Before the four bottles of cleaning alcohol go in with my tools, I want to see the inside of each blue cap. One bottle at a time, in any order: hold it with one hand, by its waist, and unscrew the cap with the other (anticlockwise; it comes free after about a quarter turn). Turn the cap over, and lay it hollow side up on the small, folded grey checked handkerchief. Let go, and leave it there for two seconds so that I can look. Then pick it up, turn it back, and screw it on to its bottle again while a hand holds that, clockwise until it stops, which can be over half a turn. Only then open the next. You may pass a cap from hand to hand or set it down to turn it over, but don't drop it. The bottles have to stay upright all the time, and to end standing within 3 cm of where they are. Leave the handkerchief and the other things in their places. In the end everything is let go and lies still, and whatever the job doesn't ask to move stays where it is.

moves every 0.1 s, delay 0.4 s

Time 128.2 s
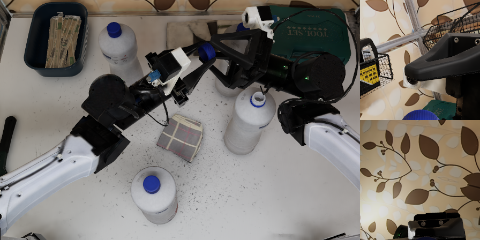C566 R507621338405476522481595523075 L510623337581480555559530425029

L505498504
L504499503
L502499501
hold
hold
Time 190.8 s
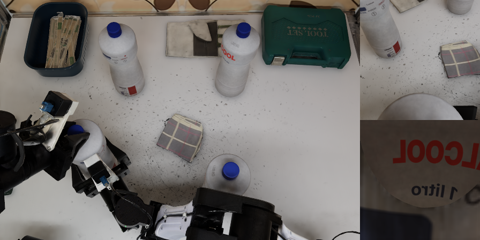C566 R444677312443485581582498557077 L449648309538563567585504448030

R499491502502506499490 L488504505500465498490
R499490501502506499490 L488502505500465499490
R498488501502505499490 L488498504502466499490
R497486501502505500490 L488496503503467499490
R496485500502504500490 L487498502503467500490
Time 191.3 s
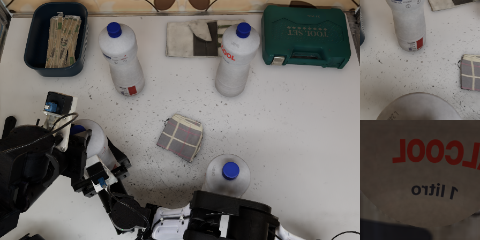C566 R444678312449486585586498551077 L449649309515563576598503478030

R495483500503503500490 L486497501503467501490
R495484499503503500490 L487498500503468502490
R495484498503503500490 L486499499503469503490
R494484497503503500490 L486499497503470503490
R493486496503501500490 L487494496506478505490
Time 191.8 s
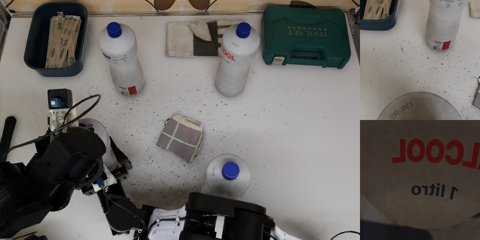C566 R446679314456486589590498544077 L449649310491564576599501510030

R491484495503499502490 L487491496507486508490
R493488495503498503490 L481488496511491514490
R495492495502498505490 L477481498516493519490
R496495496502498506490 L486478505512495512490
R496497496501498506490 L493478511508496505490
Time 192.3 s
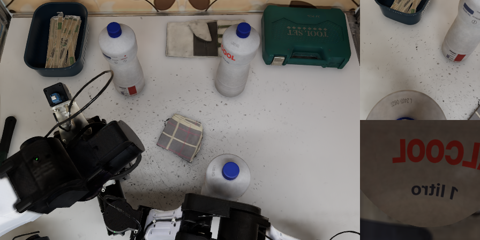C566 R446681315462488592592493538077 L452646311474565572591492540030

R495498496501498505490 L495482513505497503490
R495499496501497505490 L496491512502498503490
R495499496500497504490 L498499510499499506490
R494499496500496504490 L499501509499499506490
R494500496500496504490 L498502508499499507490
